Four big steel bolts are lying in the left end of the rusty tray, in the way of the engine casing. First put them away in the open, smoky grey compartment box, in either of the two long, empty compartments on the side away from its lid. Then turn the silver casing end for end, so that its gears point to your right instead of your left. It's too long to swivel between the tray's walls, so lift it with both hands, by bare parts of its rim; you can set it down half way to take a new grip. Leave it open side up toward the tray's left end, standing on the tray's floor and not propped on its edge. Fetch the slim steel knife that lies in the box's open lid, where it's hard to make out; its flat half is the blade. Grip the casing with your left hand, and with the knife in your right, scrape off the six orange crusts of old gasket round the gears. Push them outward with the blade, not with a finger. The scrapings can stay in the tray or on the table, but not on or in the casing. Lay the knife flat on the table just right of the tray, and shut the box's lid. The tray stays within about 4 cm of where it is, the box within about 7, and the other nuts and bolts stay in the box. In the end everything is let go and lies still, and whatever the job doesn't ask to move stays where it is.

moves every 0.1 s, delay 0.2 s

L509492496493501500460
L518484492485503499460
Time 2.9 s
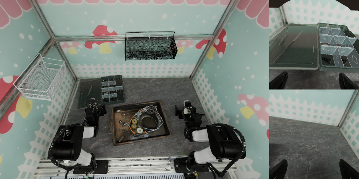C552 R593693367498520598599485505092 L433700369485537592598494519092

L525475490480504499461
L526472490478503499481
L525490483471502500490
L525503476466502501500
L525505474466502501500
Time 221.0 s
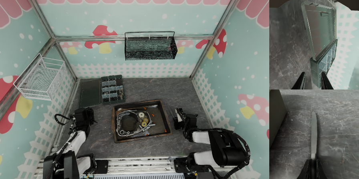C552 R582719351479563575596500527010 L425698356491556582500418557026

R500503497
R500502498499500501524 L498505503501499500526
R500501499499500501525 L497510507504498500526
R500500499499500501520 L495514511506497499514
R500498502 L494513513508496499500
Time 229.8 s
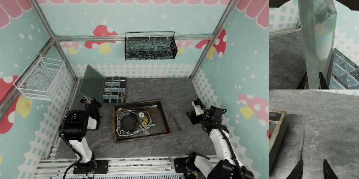C552 R599688348477564573596502528033 L422698382465521591580456541016

L528493503490513533500
L529495502490513533500
L529497502489513533500
L529500502488512533500
L529502503487512534500
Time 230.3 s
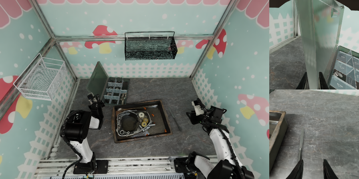C552 R599688348477564573596502528033 L428694384464518592592491538016

L529505502487512535500
L529510502486513536500
L528516501484513535500
L526522500483512532500
L525527500482511530500
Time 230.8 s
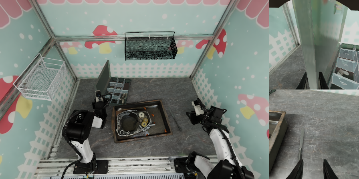C552 R599688348477564573596502528033 L433690385462511592592518535016

L524530500481511529500
L523531500481511529500
L523533500480511530500
L521533500481510526500
L518532500481509522500
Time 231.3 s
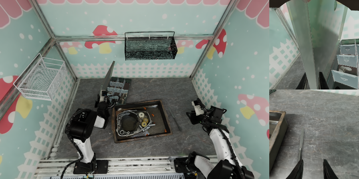C552 R599688348477564573596502528034 L437689386462507592585541532016

L516532499482509518500
L514532499483509515500
L514531499483508514500
L513531499483508514500
L512531499484508513500
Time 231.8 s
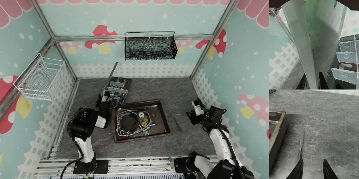C552 R599688348477564573596502528034 L439689386462506592582549530016

L510529499485507511500
L507528498486505508500
L501525497488502505500
L494521496491498503500
L488517495493495502500
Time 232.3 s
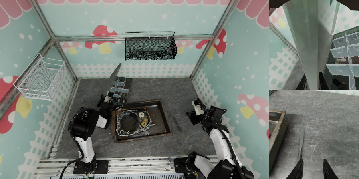C552 R599688348477564573596502528034 L444692387471509595580557519016

L486514495494493501500
L486513495495493500500
L485511495496492500500
L484510495496492500500
L484509495496492500500
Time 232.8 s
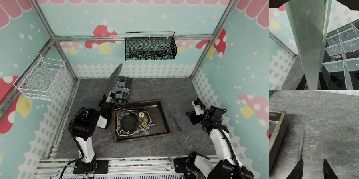C552 R599688348477564573596502528034 L447694387476512596579560512016

L485509495497492500500
L485508495497492500500
L485508495497493500500
L486508496497493501500
L488507496497494501500
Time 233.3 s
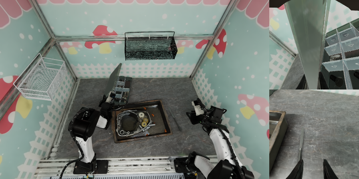C552 R599688348477564573596502528034 L447694387475513596580559512016

L490506497497495502500
L493506498497497502500
L497505499498499502500
L501504499
L503504500498502501500
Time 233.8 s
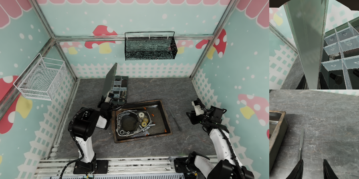C552 R599688348477564573596502528034 L443695386469514594579559517016

L503504500498502501500
L503504500498502501500
L503504500498502501500
L503504500498502501500
L503504500498502501500
L503504500498502501500
L503504500498502501500
L500500500498502501530
L497496499498502501530
L503481498504504497518
L500500500500500500500
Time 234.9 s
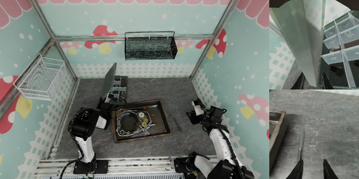C552 R599688348477564573596502528034 L439701384464522591574565514036

L500500500500500500500
L512476514512503495500
L525452524522507489500
L527452525523508488500
L527454525523508488500
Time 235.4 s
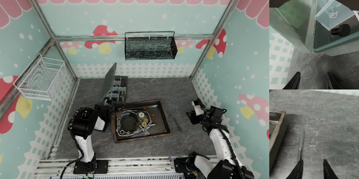C552 R599688348477564573596502528034 L430715375451538579563577503045

L527454525523509487500
L528454526523509487500
L528454526523509487500
L524442520526509487500
L518431513528508487500
L514419508529510487500
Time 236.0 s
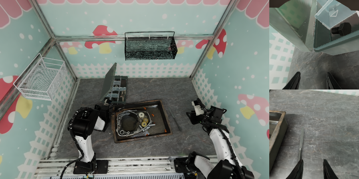C552 R599688348477564573596502528034 L430715374450538578562578502045

L516423513529510487500
L516422513529512487500
L517418510525519488500
L518426510523518489500
L521432516524516490500
